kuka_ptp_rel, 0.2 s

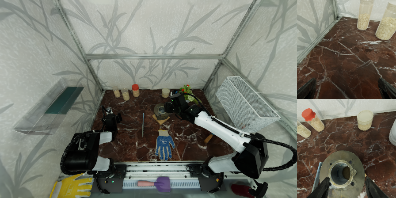R joints 36 86 70 -28 14 29, 371 -89 214, 71 21 -67, 10 -97 -20, 57. L joints 1 87 21 39 -21 -8, 369 361 83, 83 34 -44, 37 -93 -3, 94. Camera -50 61 798, 64 0 -77, -1 -100 0

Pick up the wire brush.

R: PTP_REL {A1 7.51, A2 6.87, A3 10.31, A4 -9.80, A5 1.71, A6 6.04}
R: GRIP(55.9)
